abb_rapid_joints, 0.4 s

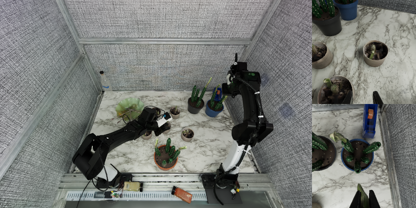R joints -7 113 132 -81 8 -2, 441 -384 293, 44 -20 -87, -17 -97 14, 11. L joints -37 85 49 -1 29 20, 276 -3 161, 26 -81 -53, -95 -31 0, 27. Camera -134 70 876, 64 0 -77, 0 -100 1
T_ROB_R: MoveAbsJ [-6.9,112.9,132.2,-80.9,8.2,-1.6], vmax, fine, tool0;
T_ROB_R: g_MoveTo 11.1;
T_ROB_L: MoveAbsJ [-37.3,84.9,49.3,-1.4,28.6,20.5], vmax, fine, tool0;
T_ROB_L: g_MoveTo 26.7;

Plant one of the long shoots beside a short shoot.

T_ROB_R: MoveAbsJ [-6.7,113.4,132.6,-81.4,8.5,-1.6], vmax, fine, tool0;
T_ROB_R: g_MoveTo 6.6;
T_ROB_L: g_MoveTo 27.5;
